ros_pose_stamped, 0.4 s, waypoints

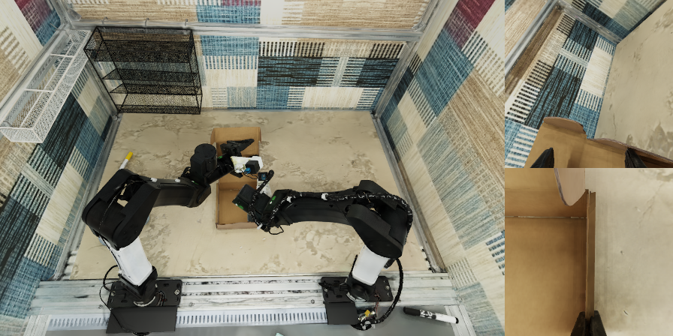R 251 -36 52, 55 2 -83, 2 -100 0, 5. L 382 -3 195, 62 -78 -9, -45 -26 -85, 52. Camera -163 27 882, 57 -3 -82, -2 -100 3
right_pose: {position: {x: 0.2514, y: -0.0358, z: 0.0517}, orientation: {x: -0.957, y: -0.010, z: -0.290, w: 0.005}}
right_gripper: {position: 0.0052}
left_pose: {position: {x: 0.3820, y: -0.0030, z: 0.1953}, orientation: {x: -0.420, y: 0.607, z: -0.673, w: 0.044}}
left_gripper: {position: 0.0517}

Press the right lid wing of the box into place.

right_pose: {position: {x: 0.2505, y: -0.0366, z: 0.0476}, orientation: {x: -0.960, y: -0.012, z: -0.281, w: -0.002}}
right_gripper: {position: 0.0030}
left_pose: {position: {x: 0.3848, y: -0.0024, z: 0.1995}, orientation: {x: -0.428, y: 0.595, z: -0.679, w: 0.052}}
left_gripper: {position: 0.0524}
